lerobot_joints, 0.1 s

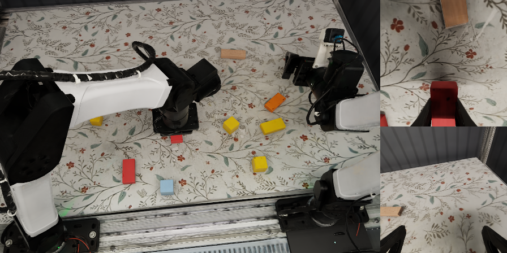R joints -9 85 19 48 -4 5, 376 -348 101, 94 -6 -34, -11 -99 -12, 96. L joints -55 111 78 -52 -8 -56, 230 13 42, 16 2 -99, 1 -100 -2, 29. Camera -114 11 708, 46 -5 -88, -10 -100 0
{"right_j1.pos": -9.0, "right_j2.pos": 85.3, "right_j3.pos": 18.8, "right_j4.pos": 47.8, "right_j5.pos": -3.8, "right_j6.pos": 5.1, "right_grip.pos": 100, "left_j1.pos": -55.3, "left_j2.pos": 111.1, "left_j3.pos": 77.8, "left_j4.pos": -51.9, "left_j5.pos": -8.1, "left_j6.pos": -55.5, "left_grip.pos": 30}

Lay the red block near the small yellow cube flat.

{"right_j1.pos": -9.0, "right_j2.pos": 85.3, "right_j3.pos": 18.8, "right_j4.pos": 47.8, "right_j5.pos": -3.8, "right_j6.pos": 5.1, "right_grip.pos": 100, "left_j1.pos": -55.6, "left_j2.pos": 110.5, "left_j3.pos": 77.6, "left_j4.pos": -51.6, "left_j5.pos": -8.3, "left_j6.pos": -55.6, "left_grip.pos": 23}
